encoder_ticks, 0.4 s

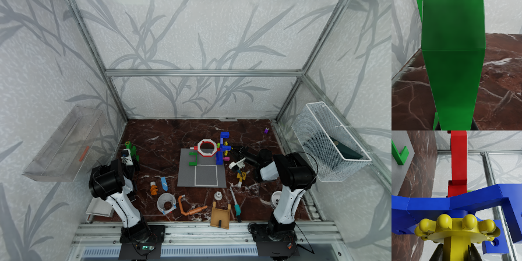R joints 5 113 33 83 -53 -87, 384 -136 139, 54 84 2, -1 -2 100, 24. L joints 27 111 22 74 18 5, 384 431 59, 96 12 -25, 13 -99 0, 14. Camera -111 61 894, 64 -1 -77, -1 -100 0
2101,3330,2428,2990,1443,1053,24,2351,3315,2299,2890,2254,2103,14

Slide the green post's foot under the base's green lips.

2101,3330,2428,2990,1443,1053,0,2334,3178,2316,2709,2220,2090,0
